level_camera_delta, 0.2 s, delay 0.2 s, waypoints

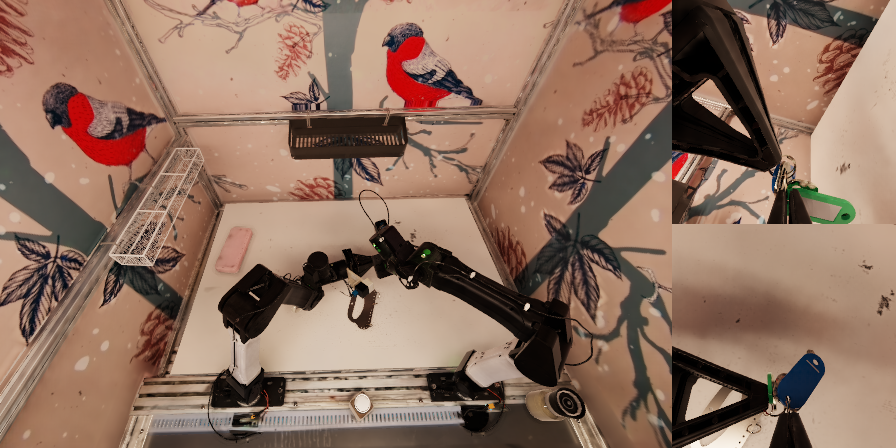R 134 694 433, -10 79 61, 96 -10 28, 2. L 105 718 444, 95 -5 29, 13 96 -26, 2. Camera 899, -1 77 63, 100 2 0

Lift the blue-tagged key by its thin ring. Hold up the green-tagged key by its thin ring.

R502502496489500498498 L502499498500502500498
